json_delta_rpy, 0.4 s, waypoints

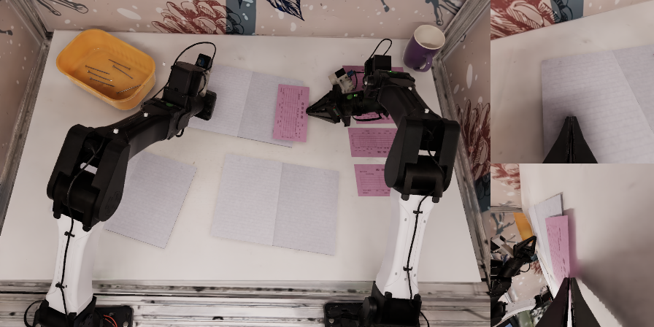R 505 -216 20, 15 80 -58, -17 -56 -81, 1. L 552 63 18, 65 -28 -70, -39 -92 0, 0. Camera -1 -3 854, 39 -4 -92, -2 -100 3

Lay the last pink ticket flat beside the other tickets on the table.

{"right": {"position": {"x": 3.3, "y": 0.2, "z": 42.9}, "rotation": {"roll": 0.3, "pitch": -2.2, "yaw": 0.8}, "grip": 0.00}, "left": {"position": {"x": -2.5, "y": 1.2, "z": 29.8}, "rotation": {"roll": 0.2, "pitch": 0.8, "yaw": 0.0}}}
